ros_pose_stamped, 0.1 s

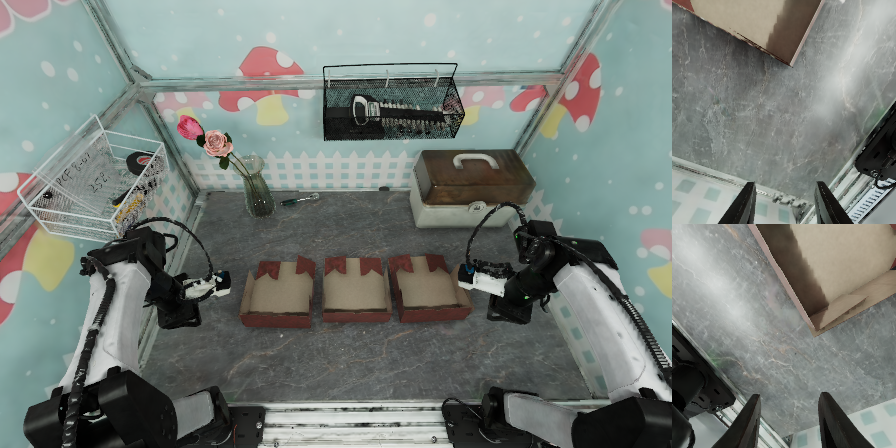R 203 -317 166, 4 9 -100, 87 -49 -1, 40. L 200 365 156, 3 -9 -100, -91 -42 2, 39. Camera -52 41 797, 62 0 -78, -1 -100 0
right_pose: {position: {x: 0.2026, y: -0.3168, z: 0.1657}, orientation: {x: -0.863, y: -0.503, z: -0.040, w: 0.028}}
right_gripper: {position: 0.0396}
left_pose: {position: {x: 0.2000, y: 0.3650, z: 0.1561}, orientation: {x: 0.842, y: -0.538, z: 0.035, w: 0.031}}
left_gripper: {position: 0.0392}

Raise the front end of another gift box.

right_gripper: {position: 0.0398}
left_pose: {position: {x: 0.1979, y: 0.3632, z: 0.1598}, orientation: {x: 0.839, y: -0.542, z: 0.040, w: 0.033}}
left_gripper: {position: 0.0398}
